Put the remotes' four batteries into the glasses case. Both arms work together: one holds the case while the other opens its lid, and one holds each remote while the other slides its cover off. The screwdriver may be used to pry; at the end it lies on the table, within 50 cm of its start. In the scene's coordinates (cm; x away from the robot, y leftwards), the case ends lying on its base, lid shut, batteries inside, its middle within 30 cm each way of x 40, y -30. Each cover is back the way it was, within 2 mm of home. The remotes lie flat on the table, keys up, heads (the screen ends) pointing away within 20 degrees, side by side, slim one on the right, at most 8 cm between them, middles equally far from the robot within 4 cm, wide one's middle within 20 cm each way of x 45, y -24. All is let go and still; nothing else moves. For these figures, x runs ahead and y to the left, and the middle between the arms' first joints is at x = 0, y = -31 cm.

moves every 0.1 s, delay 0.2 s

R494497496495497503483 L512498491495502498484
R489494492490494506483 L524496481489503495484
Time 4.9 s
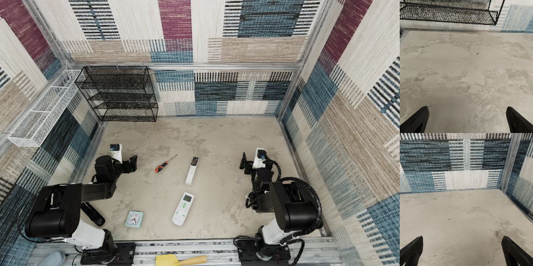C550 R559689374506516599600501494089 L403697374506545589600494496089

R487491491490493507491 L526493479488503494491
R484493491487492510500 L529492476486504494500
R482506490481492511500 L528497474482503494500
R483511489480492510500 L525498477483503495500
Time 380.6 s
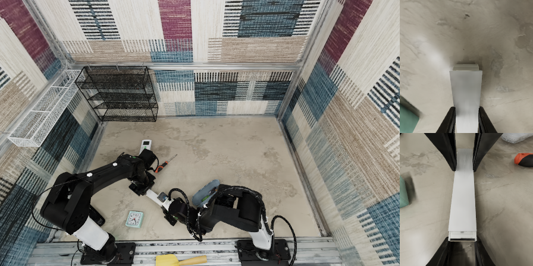C550 R452719322430556544554500584028 L433710336501600499558500582027

L500502499
L500502499
hold
hold
hold
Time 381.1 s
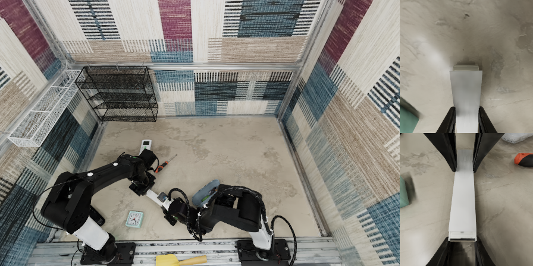C550 R452719322430556544554500584028 L433710336501600499558501582027

hold
L500500499499500500515
L500500500499500500515
L500500500500500500511
hold
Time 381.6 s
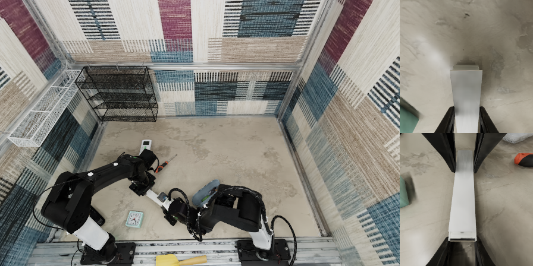C550 R452719322430556544554500584028 L433711336501600498558501582040

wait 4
L500502500
L500504500
L500504500
L500503500
L500502501
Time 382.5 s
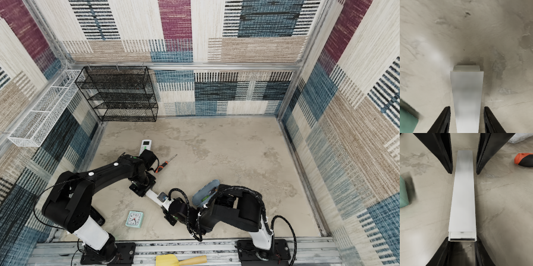C550 R452719322430556544554500584028 L433711336501600498558501582040

L500502501
hold
hold
hold
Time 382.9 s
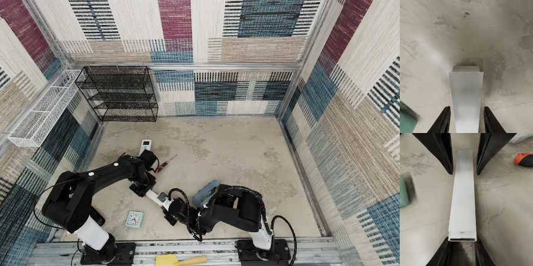C550 R452719322430556544554500584028 L433711336501600499558500582040

hold
L500501499499500500477
L500501499499500500477
L500501499499500500487
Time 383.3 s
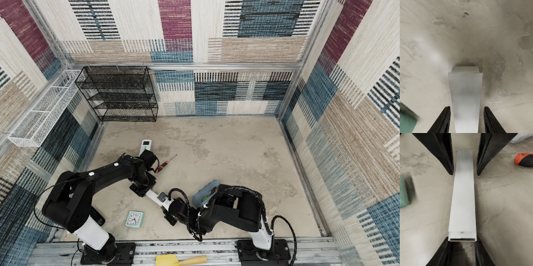C550 R452719322430556544554500584028 L433712336501600499558501582030

L500500500500500500491
L500500500500500500491
L500500500500500500491
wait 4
L500500500500500500518
L500500500500500500518
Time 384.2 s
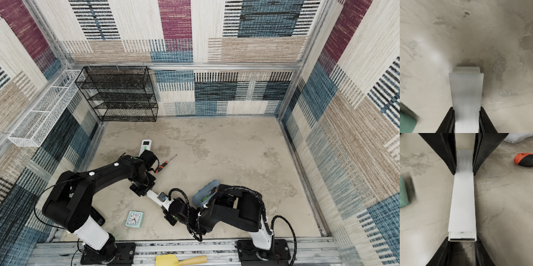C550 R452719322430556545554500584028 L433712336501600498558501582029

L500500500500500500512
hold
hold
hold
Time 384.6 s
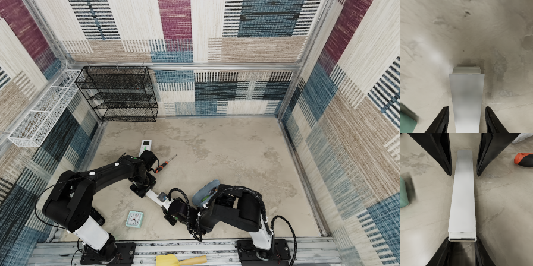C550 R452719322430556545554500584028 L433712336500600497558502582044

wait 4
L500491500
L500482500
L495479503
L492476510
L491482511
L490488510
L491491507
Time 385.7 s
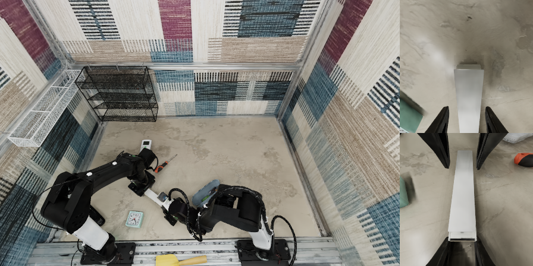C550 R452719322430556545554500584028 L431708337500600497558502582044

L492492508
L493492510
L494492510
L497492509
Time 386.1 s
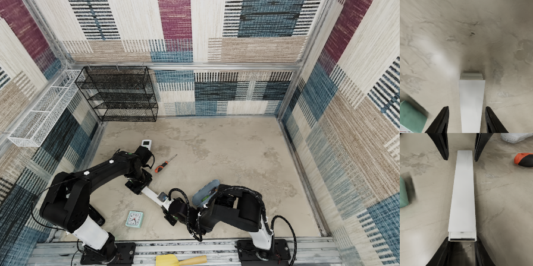C550 R452719322430556545554500584028 L428708338500600497558503582044

L499494507
L500494506
L500494505
L500494505
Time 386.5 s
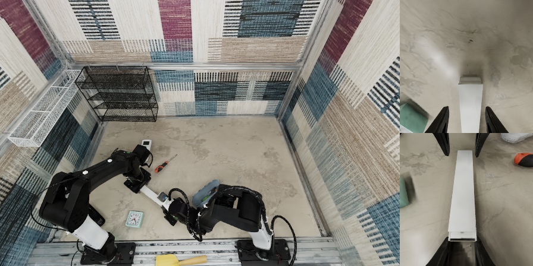C550 R452719322430556545554500584028 L428707339500600497558502581044

L500494505
L500495505
L500497503
hold
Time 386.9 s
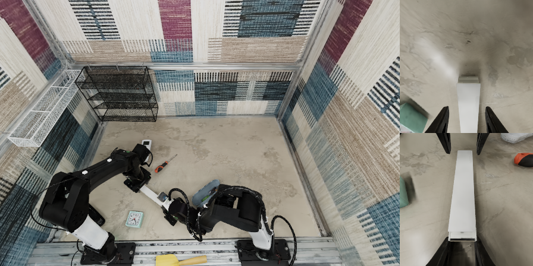C550 R452719322430556545554500584028 L428706340501600498558501581044

hold
L500504500500500500468
L500508500500500500468
L500512500500500500483
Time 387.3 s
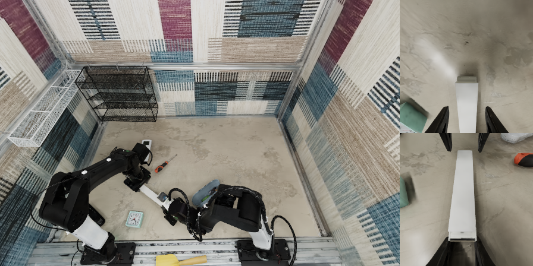C550 R452719322430556545554500584028 L428706340501600498558501581021

L500516500
L499518498
L499518497
L499516497
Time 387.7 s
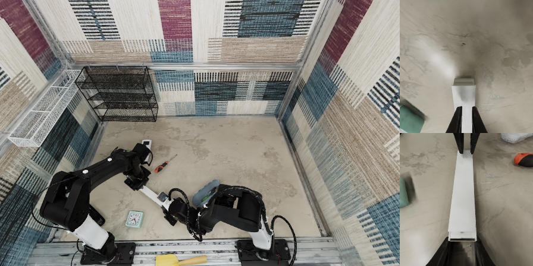C550 R452719322430556545554500584028 L428708341501600499558500581013

L499516497
L499515497
L499512497
L499512496
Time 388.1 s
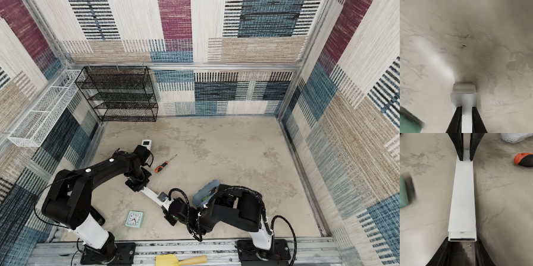C550 R452719322430556545554500584028 L428710341501600499558500581012

L499512495
L499512495
L499512496
L499512496
L499511496
L499511495
L504511492498500500500
L509511489497500499500
L512511486496500498500
L513511485496499497500
L515511483496500496500
L515511483495500496500
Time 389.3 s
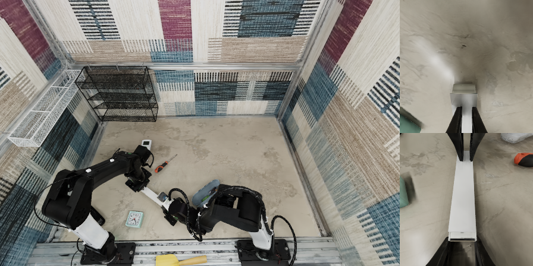C550 R452719322430556545554500584028 L428710341500600500558500582012

L517511482494500496500
L519511481493500495500
L520511479493501494500
L522511478492501493500
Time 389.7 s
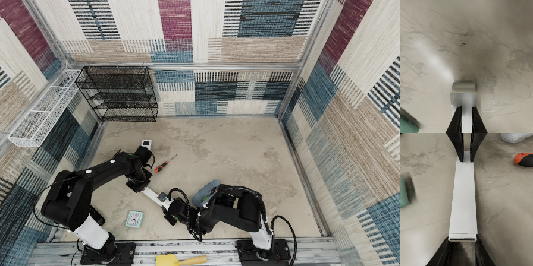C550 R452719322430556545554500584028 L429710341499600501557500582012

L521511479492501493500
L519511480492501493500
L514511482493500494500
L512511483493500495500
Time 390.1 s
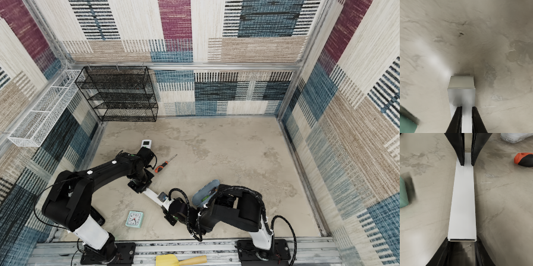C550 R452719322430556545554500584028 L431710339501600501558499582012

L511511484494500495500
L511511484494500495500
L511511484494500495500
L510511483494500496500
L508509487494500497500
L505507491495500499500
R500500500500500500514 L502505495496500500500
R500500500500500500513 L500503500497500501500
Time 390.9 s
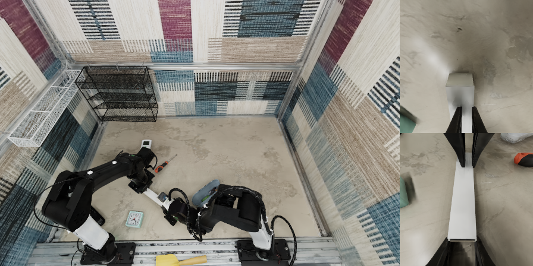C550 R452719322430556545554500584028 L432710339501600500558499582012

R500500500500500500511 L500503500
L501503500
L502503499
R497500502 L502503499
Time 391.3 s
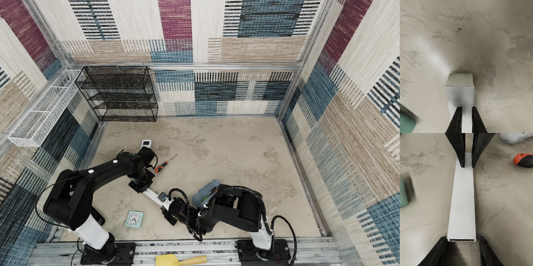C550 R453719322430556545554499584039 L432710339501600499558501582012

R494500503 L502503499
R492500504 L502503499
R489500504 L502503499
R488500506 L502503499
R489500507 L502503499
R492500506 L502503499
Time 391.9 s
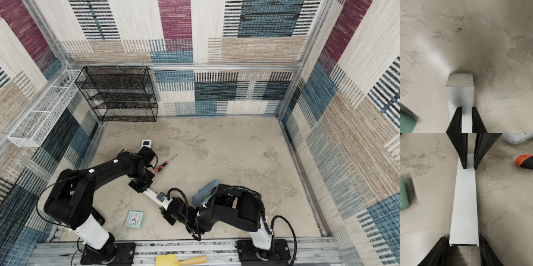C550 R450719323430556544553499585039 L432710339501600498558501582012

R495500505 L501503499
R497500504 L501503499
R497500504 L501503499
R497500504 L501503499
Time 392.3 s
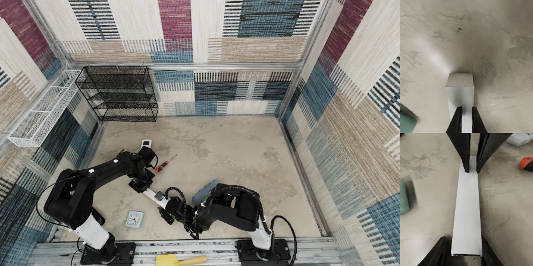C550 R449719323430557543552500585039 L432710339500600498558501582012

R497500504 L501503499
R499500503 L501503499
R500500502 L501503499
R500500502500501500470 L501503499
R500500502500501500470 L501503499
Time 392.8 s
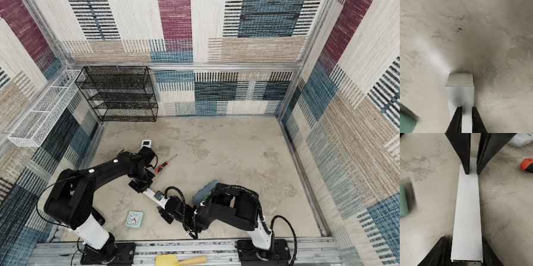C550 R448719323430556543552500585039 L432710339500600498558501582012

R500500501500501500483 L501503499
R500500501500501500483 L501503499
R500500501500501500483 L501503499
L501499499
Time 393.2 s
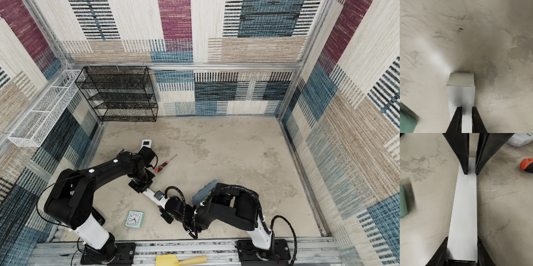C550 R448719324430556543553500585028 L432710339500600498558502582012

L501495499
L501492500
L501492500
L501490500
L501488500
L501485501
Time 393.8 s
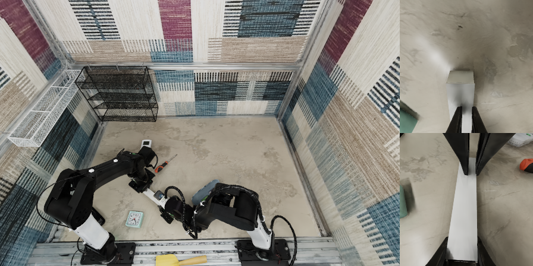C550 R448719324430556544553500585028 L432710339501600497558502582012

L500485501
L499487500
L499489500
L500490500
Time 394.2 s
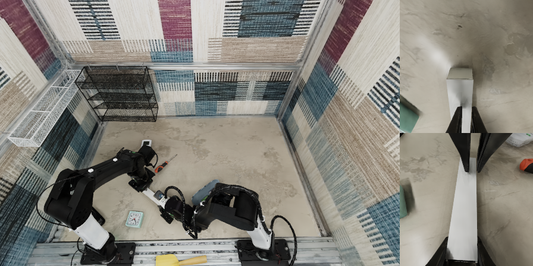C550 R448719324430556544553500585028 L432708339501600496558503582012

L500490501
L500490502
L500490502
L500490502
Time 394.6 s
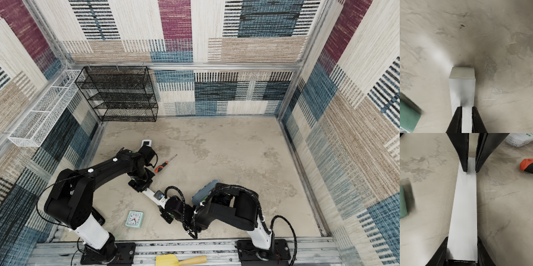C550 R448719324430556544553500585028 L432708339501600496558503582012

L500492502
L500495501
hold
hold
